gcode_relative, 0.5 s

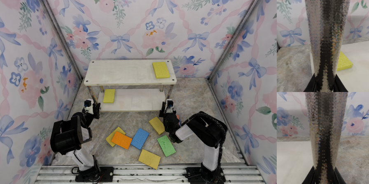R 400 -118 115, 100 -1 -6, -1 -100 -2, 26. L 388 344 123, 96 -25 -8, -26 -97 0, 26. Camera -113 69 872, 63 0 -78, 0 -100 0

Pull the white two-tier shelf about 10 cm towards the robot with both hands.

T1 G91 G1 X-0.2 Y-1.4 Z-0.1 A0.0 B-0.1 C-0.2 S15.3
T2 G91 G1 X-0.3 Y-0.5 Z-0.2 A0.0 B0.0 C0.0 S15.4
